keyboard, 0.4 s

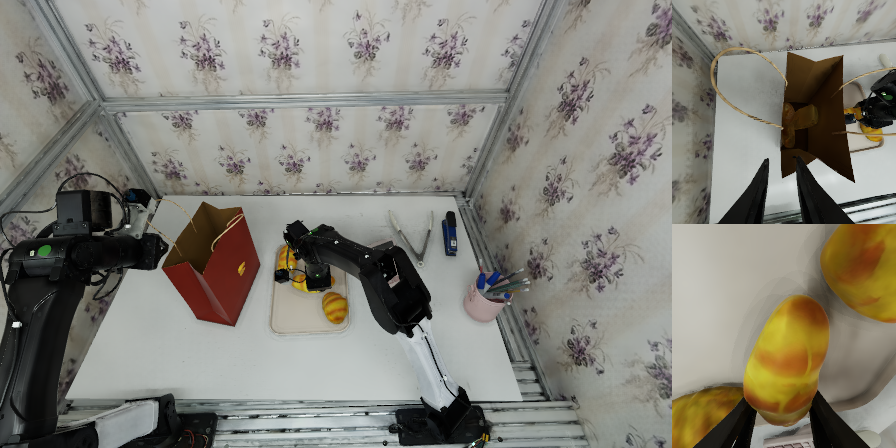R -53 831 501, 0 98 18, -12 -18 98, 48. L -378 552 416, 8 76 64, 99 0 -12, 25. Camera 862, 0 75 66, 100 0 0

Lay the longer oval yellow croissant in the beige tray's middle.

R> a1 f1 s1 z19 L> x1
